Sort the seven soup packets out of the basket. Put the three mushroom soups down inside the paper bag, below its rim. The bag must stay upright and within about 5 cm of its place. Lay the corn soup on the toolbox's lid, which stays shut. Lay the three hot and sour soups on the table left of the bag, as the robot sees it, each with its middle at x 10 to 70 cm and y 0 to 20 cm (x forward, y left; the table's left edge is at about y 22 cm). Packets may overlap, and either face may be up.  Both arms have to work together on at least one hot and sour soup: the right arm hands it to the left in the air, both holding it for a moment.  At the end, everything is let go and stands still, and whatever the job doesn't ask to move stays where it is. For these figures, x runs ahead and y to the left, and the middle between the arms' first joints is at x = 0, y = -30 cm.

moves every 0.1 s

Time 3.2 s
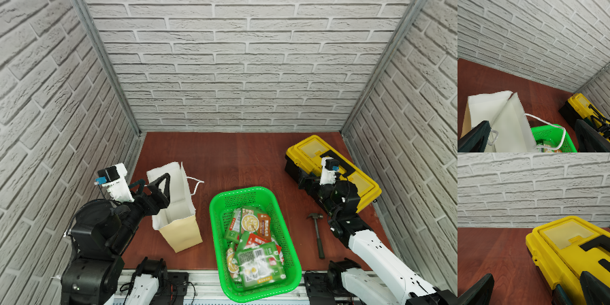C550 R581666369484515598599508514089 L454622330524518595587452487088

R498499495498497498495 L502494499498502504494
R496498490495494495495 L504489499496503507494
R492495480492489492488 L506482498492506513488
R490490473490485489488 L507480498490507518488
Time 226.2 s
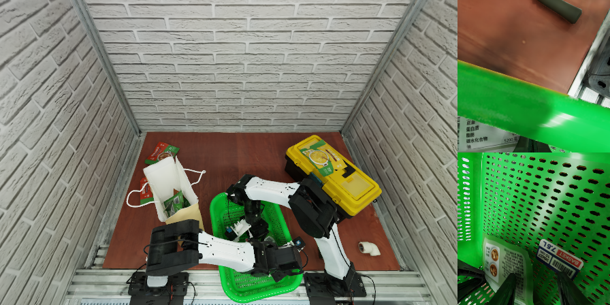C550 R530714315512582444456555571042 L553712300548585524549498413000

R509500493497498496500 L497502499
R507499495498499496500 L497502499
R506499497498499497500 L498502499
R503500498 L498501499
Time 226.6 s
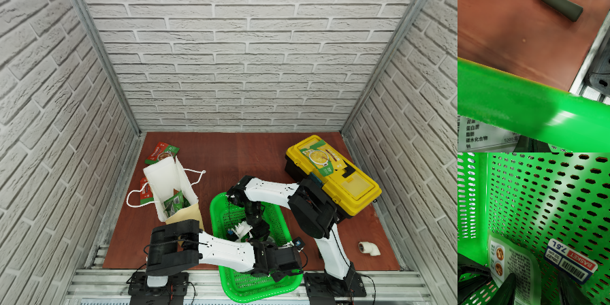C550 R532714314515581443456558569042 L552713300547585524548498413000

R502500499
hold
hold
hold
R500499500500500500494
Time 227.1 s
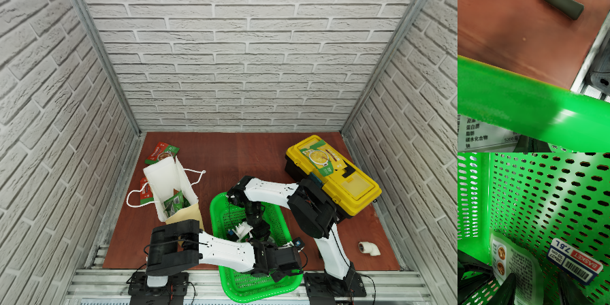C550 R533714313516580442457559568041 L552713300547585524548498413000

R500498499500500500494
R500497498501501501488 L499498499
R500497498501501501488 L498496500499501499500
R500497499501501502488 L496483497
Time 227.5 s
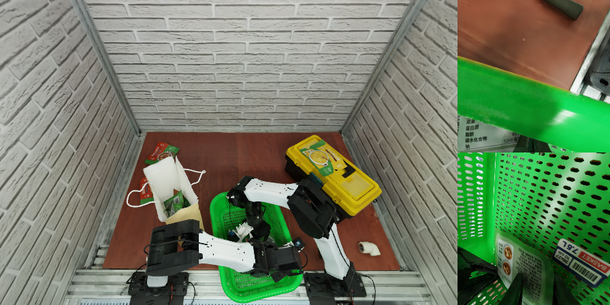C550 R533713312517578440458561567026 L552713300547585524548498412000

R499496501503500502490 L494471494
R499496502503500502488 L487461487501501498500
R497496505504500503488 L483454482503501496500
R494498508506500505490 L483451481504500494500
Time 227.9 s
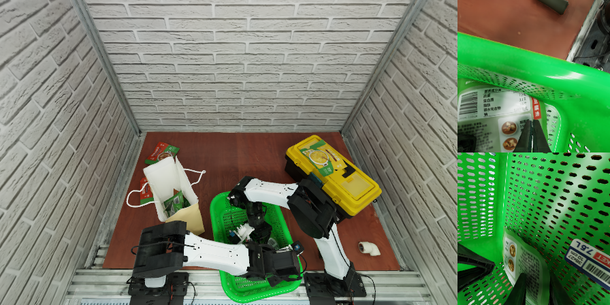C550 R535711310519575437461565565019 L548705295546586523544500410000

R492492508507500506490 L477455484506498494500
R491487510509500507490 L472462487507497494500
R490483510510500508491 L468466489508496494500
R488488513511500508492 L477473495506496494500
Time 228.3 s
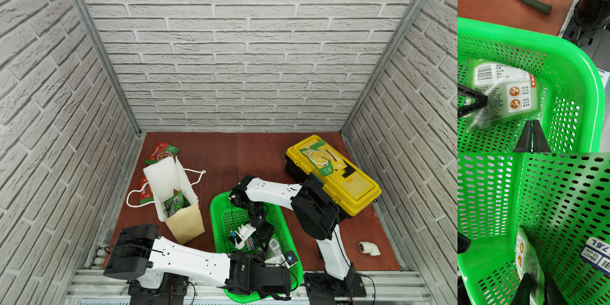C550 R536706308520573435462567563011 L539696287549583527542504409000

R487476512516502513493 L473464496506497493500
R486462511520505518494 L465457496507498491500
R484450513524508524495 L454446496507501491500
R485445514525510525495 L451439499505503492500
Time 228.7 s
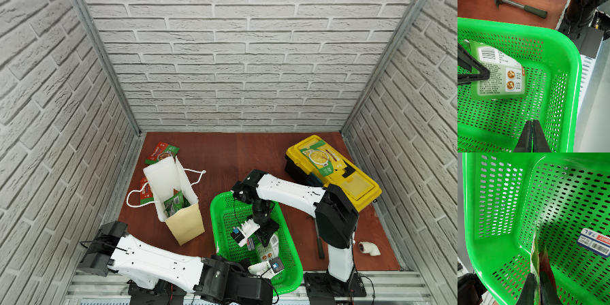C550 R535694309508584446455551573005 L527684283555578529539507408000

R489444510521512523500 L451439509502503495500
R492443507518513521500 L451442513501504498500
R492452507514512518500 L457447515499504499500
R491461507511510515504 L462454515497504500500
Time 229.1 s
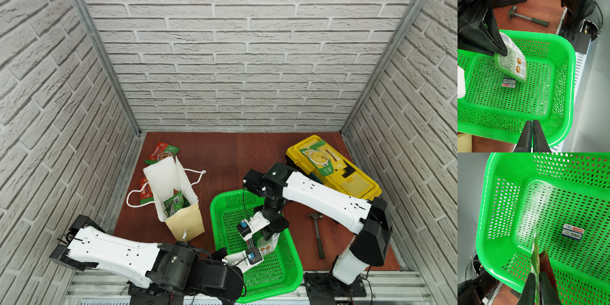C550 R534680309489591460454531583004 L513667286559576527535506406000

R490468507509509513500 L464463516496503501500
R491476506506507511500 L474474511496503501500
R491479506505506510500 L473476511495502500500
R491482506505505509500 L472476514494501499500
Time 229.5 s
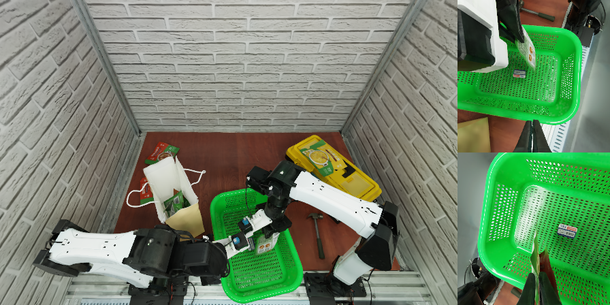C550 R534677310485592463456527585004 L503661292555580525535505406000

R491484506504504508500 L468472519493500498500
R491485505504504508500 L475474513495501496500
R491485505504504508500 L474476509495501495500
R492485505504504508500 L472479509496501494500
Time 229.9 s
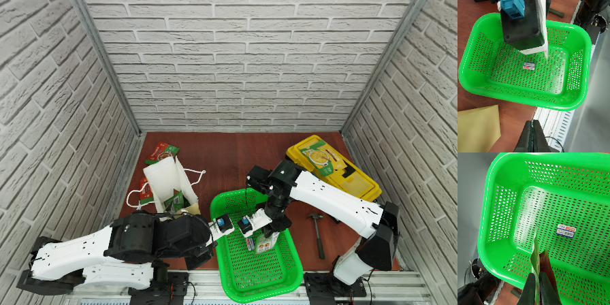C550 R534676310484592464456526586004 L494656298553581523539500408000

R492486504504503508500 L466477514496498493500
R493490503503502506500 L475477508498499492500
R495496503501502504500 L478478500500501491500
R496500502 L481481496502501491500
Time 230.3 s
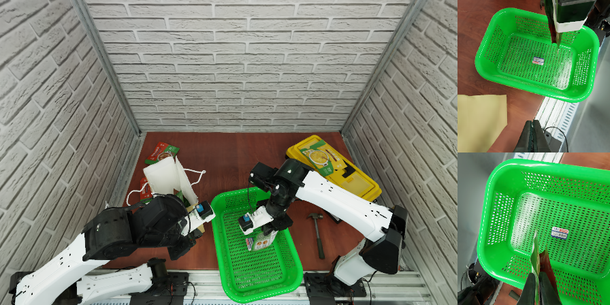C550 R532672311478592468457521588004 L483652303554580525546497411000

R498502501 L480482500503497491500
R499502500 L482481500504497490500
R500502499 L486481499505498491500
R501502499 L491483498505500491500
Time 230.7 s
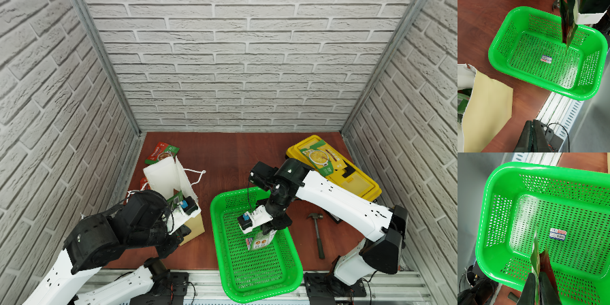C550 R532672311477592468458520588004 L476651304554578530553496415000

R501502499 L495484496505501492500
R501502499 L496484496506501492500
R501502499 L496484496507500492500
R501502499 L495484497507499492500
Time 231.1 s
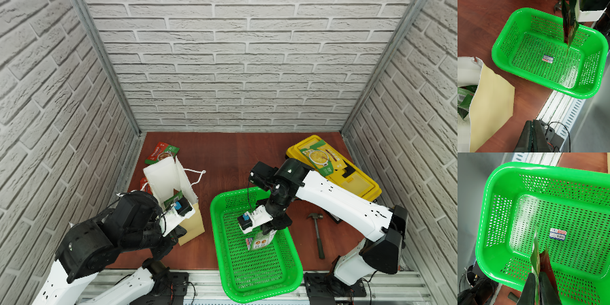C550 R532672311477592468458520588004 L473650304555577533555497416000

R501502499 L495485497507498492500
R501502499 L497486498506499493500
R501502499 L501486497506501494500
R501502499 L503487497505502494500
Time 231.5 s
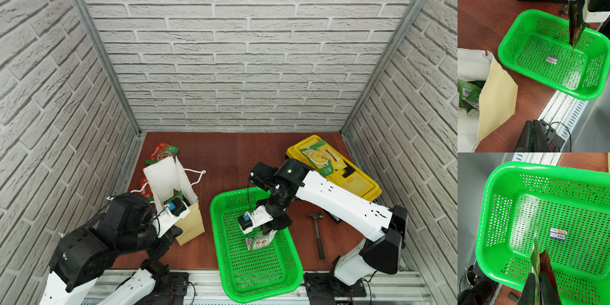C550 R532672311477592468458520588004 L471650304555576536558497419000

L504486498505503494500
L503486499505501494500
L504486499506501494500
L505488498505502495500
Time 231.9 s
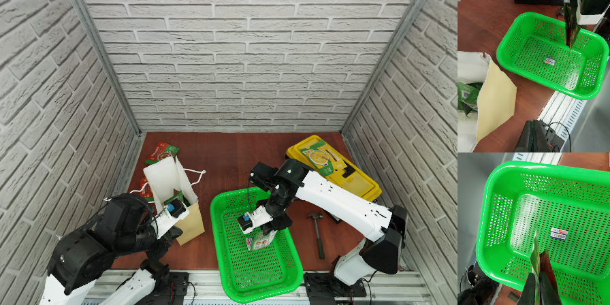C550 R532672311477592468458521588004 L471649302557574536555497417000

L503490501504500496500
L500493507503496497500
L500496507502497499500
L501498503
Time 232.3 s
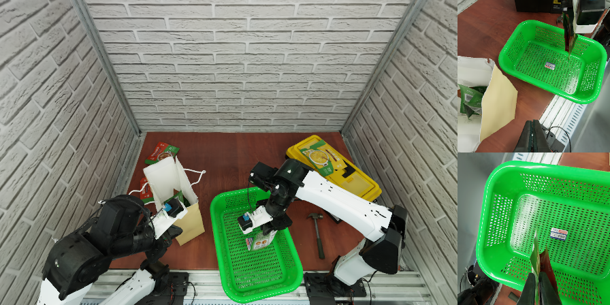C550 R532672311477592468458521588004 L471646303558571539558498418000

L502499500
hold
hold
L501501499
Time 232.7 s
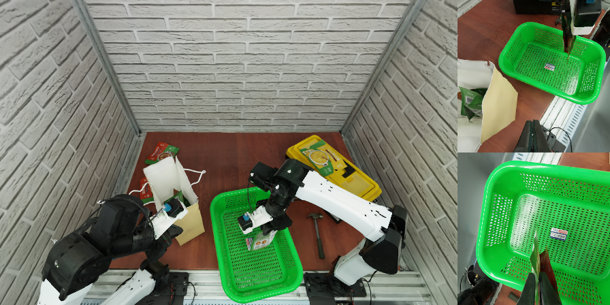C550 R532673311477592467458521588004 L472646303559570539556499417000

L501502499
hold
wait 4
R498495500499501503500 L504501498499501498514
R497491499498503507500 L509500495498504495510
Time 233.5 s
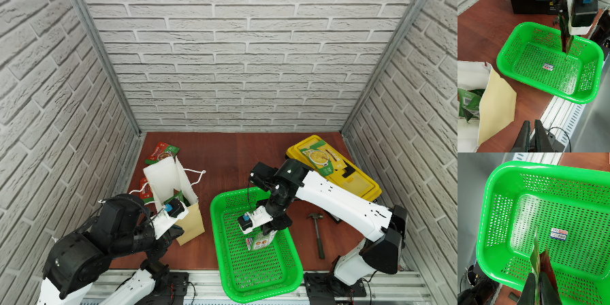C550 R532672311477592467458521588004 L472646303560571538555498417004

R493482497495507513500 L518500493497508491529
R491473495494510519500 L526500493496510487521
R488465494493512523500 L533502493495514484538
R487461492493512525500 L537501494495515481527
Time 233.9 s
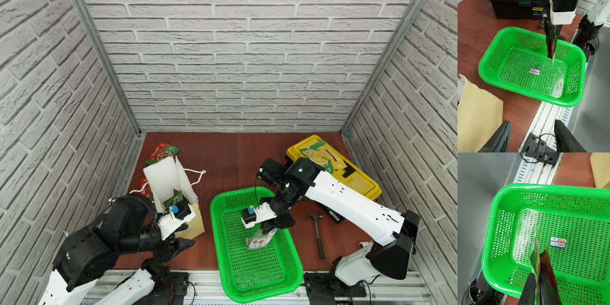C550 R530667310460585465463520591004 L479648301570566526545488411051

R485460493492512526500 L538500495495516479515
R485463494491511525500 L537498496496515479500
R487470496493509520500 L528494497499512483500
R487472497494507518500 L524493498500511484500
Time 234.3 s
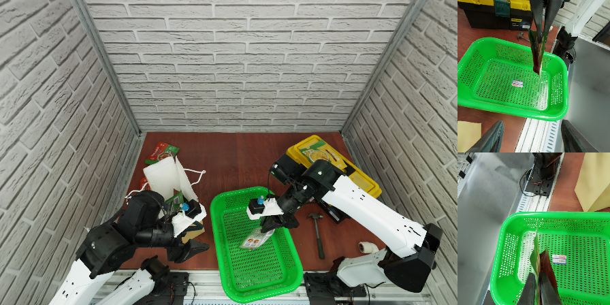C550 R528659308441573465470521593004 L488650301582556513531476408059

R488474498495506516500 L521493499500510486500
R490475499496506516500 L519497499499510488500
R491476500497506515500 L516498500499508489500
R493479500498504513500 L513498501499506491500
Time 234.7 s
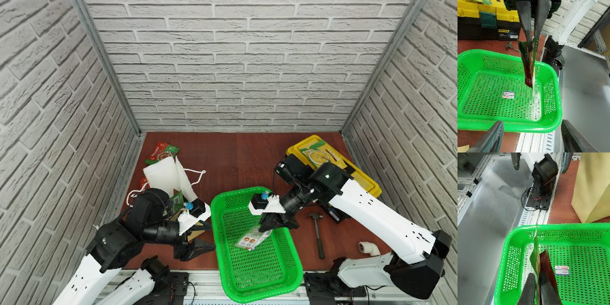C550 R526656307433565465473523594004 L493650300587549506522473406059

R493479501499504512500 L510499501499506492500
R493480501499503511500 L509499502499505493500
R494480500499503511500 L509501502499505493500
R494480500499503511500 L508502501499506494500
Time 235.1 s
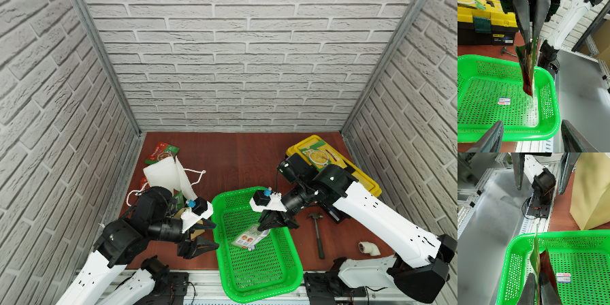C550 R525652307427559465475524594004 L496650301590544501516470406059

R496483501500502509500 L506501500500504495500
R496486501501501508500 L504499500501503496500
R497488502502501506500 L502500499501503497500
R497489501502501506500 L501500498501502498500
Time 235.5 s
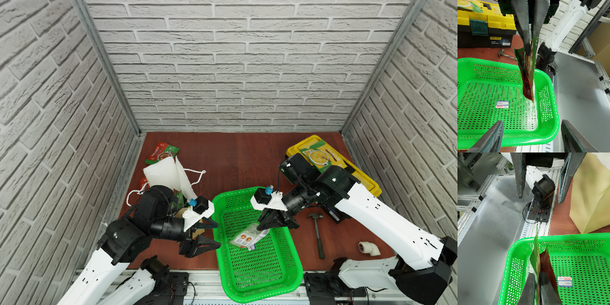C550 R524651307425556465475525594004 L497650302591541499513469406059

R498489501502501505500
R498490501502500505500
R498491501502500504500
R499494501502500503500
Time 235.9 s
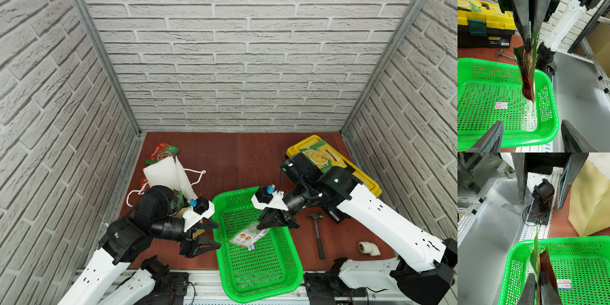C550 R524650307423554466475524594004 L497651301591541498512469406059

R499496501
R500497501
hold
hold
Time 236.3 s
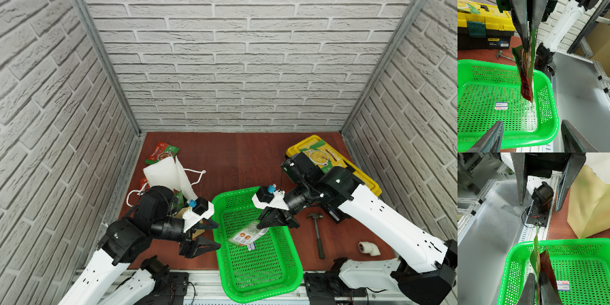C550 R524649307422553467475522594004 L497650301592540498511470405059

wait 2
L507503500
L514505500
L519507501499499500494
L519505504500497500494
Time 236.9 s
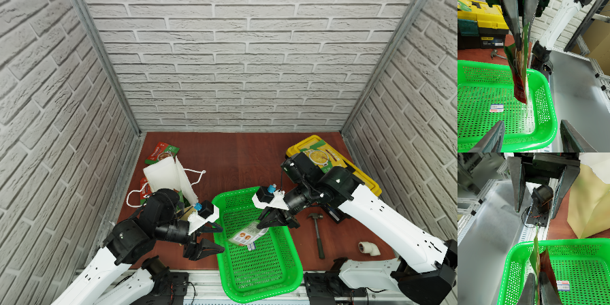C550 R524649307422553467475522594004 L501653299591540494508469405055

L517503509500495500493
L514502510500494500500
L512502510500495501493
L511503508500495501495
